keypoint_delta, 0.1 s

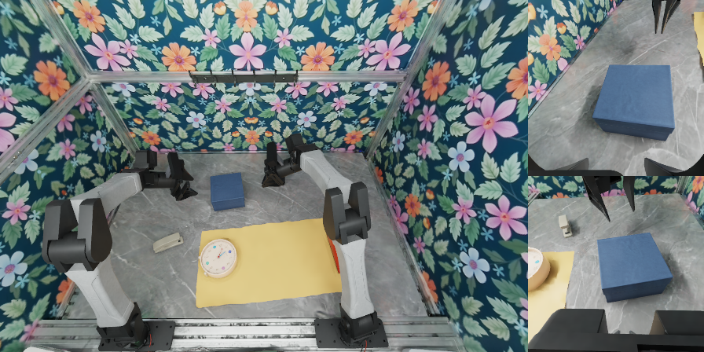R 2 698 520, -85 53 1, 1 0 100, 10. L -280 707 516, 75 53 40, 37 17 -91, 65. Camera 806, 0 78 63, 100 0 0

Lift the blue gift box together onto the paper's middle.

R500500500500500504500500495 L500501500499500502502503494
